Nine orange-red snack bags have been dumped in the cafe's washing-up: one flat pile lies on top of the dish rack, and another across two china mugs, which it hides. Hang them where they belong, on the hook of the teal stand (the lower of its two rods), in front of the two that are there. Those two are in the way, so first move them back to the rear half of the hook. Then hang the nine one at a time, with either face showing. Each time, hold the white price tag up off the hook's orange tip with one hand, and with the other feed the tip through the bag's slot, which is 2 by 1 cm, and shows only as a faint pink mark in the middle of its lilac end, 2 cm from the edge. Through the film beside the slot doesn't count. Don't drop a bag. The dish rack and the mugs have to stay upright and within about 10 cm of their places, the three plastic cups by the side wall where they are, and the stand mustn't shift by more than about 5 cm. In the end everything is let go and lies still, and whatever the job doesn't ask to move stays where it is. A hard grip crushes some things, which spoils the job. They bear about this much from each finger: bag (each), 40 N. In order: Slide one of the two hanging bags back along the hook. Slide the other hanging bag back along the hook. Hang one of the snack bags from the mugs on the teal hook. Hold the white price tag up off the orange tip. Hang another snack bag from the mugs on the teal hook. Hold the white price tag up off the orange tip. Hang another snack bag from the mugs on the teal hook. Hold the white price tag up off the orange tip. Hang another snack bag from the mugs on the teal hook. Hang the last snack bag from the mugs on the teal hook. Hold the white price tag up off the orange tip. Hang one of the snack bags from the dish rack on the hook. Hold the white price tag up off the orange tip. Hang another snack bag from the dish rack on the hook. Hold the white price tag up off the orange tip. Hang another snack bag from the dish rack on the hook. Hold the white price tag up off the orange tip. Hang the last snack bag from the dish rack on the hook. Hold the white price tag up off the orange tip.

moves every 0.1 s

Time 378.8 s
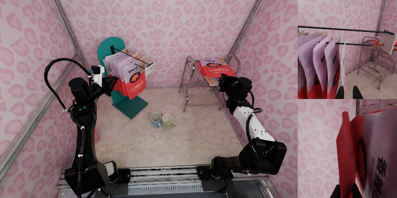C550 R613623401507504600501600495013 L457603376565497576576492435013

R496501501502499501495
R496501501
R496501501
R497501501
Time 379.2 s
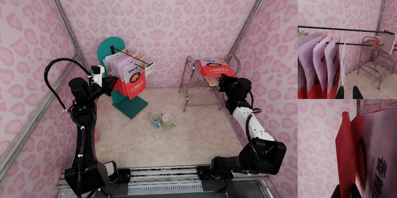C550 R613623401507503600500600497012 L457603376565497576576492435013

R497500501500499501505
R497500501
R497500501
R498500501
